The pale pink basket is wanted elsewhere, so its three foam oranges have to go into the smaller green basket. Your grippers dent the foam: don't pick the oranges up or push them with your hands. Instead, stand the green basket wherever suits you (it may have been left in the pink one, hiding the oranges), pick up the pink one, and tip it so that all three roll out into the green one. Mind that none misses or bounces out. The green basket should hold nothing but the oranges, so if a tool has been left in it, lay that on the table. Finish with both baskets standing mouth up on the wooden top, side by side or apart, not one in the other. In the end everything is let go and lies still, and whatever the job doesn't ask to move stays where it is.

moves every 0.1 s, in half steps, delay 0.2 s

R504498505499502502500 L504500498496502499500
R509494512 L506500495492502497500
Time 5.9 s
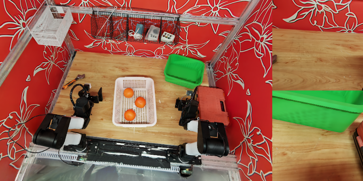C559 R593728372522545586598486483093 L439713383505518598600496496093

R521484529494506508500 L516500489480506493500
R533472546493510512500 L524498485473508489500
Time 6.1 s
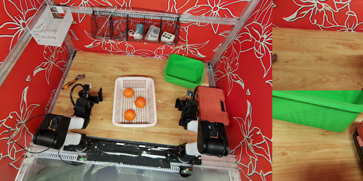C559 R593728372522546586598486483093 L439714382504520598600496496093

R545462557491512518500 L535502484461514485491
R544470554486512522500 L540514480452516484491
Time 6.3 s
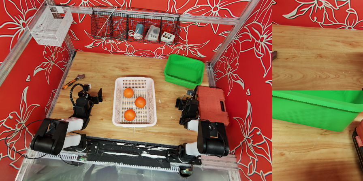C559 R596725375524547585597487480093 L440712381506523597600494496093

R545480547481512525492 L541530476442516483486
R542486544477510527492 L545536471439518484490
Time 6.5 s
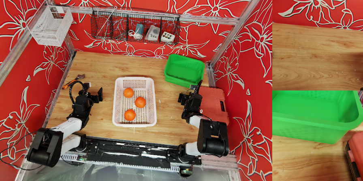C559 R601720381525548584597491477093 L442710380510529595599489493085

R541488542475510529486 L544532468439518484485
R541490542475508529490 L544522468441516482490
